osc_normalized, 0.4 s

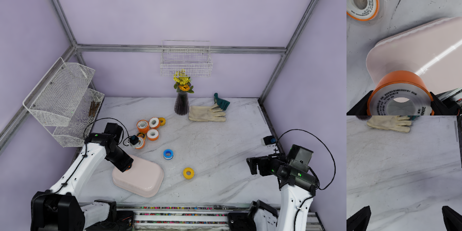R 208 -333 191, 69 12 -71, 17 -98 0, 95. L 217 263 125, 15 -13 -98, -63 -78 1, 67. Camera -139 36 880, 65 0 -76, 1 -100 0

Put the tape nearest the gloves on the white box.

[0.000, 0.000, 0.000, 0.000, 0.000, 0.000, -1.00, 0.004, 0.005, -0.077, 0.000, 0.000, 0.000, -0.17]
